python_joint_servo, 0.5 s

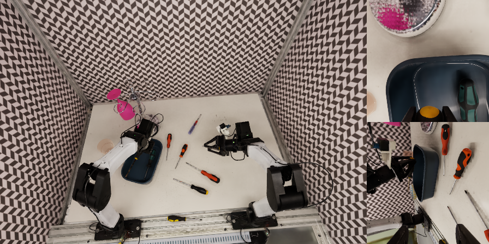R joints 4 88 49 -19 -64 31, 307 -131 150, 17 91 -38, -1 -39 -92, 48. L joints -24 100 72 -43 -16 5, 373 192 93, 39 13 -91, -38 -88 -29, 27. Camera -93 -8 993, 55 -1 -84, -7 -100 -3
right.servo_j([0.071, 1.539, 0.863, -0.340, -1.115, 0.540])
right.gripper.move(0.048)
left.servo_j([-0.419, 1.742, 1.250, -0.744, -0.283, 0.080])
left.gripper.move(0.027)

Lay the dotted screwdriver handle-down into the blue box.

right.servo_j([0.359, 1.626, 1.088, -0.379, -0.607, 0.723])
left.servo_j([-0.356, 1.857, 1.132, -0.487, -0.254, 0.143])
left.gripper.move(0.000)
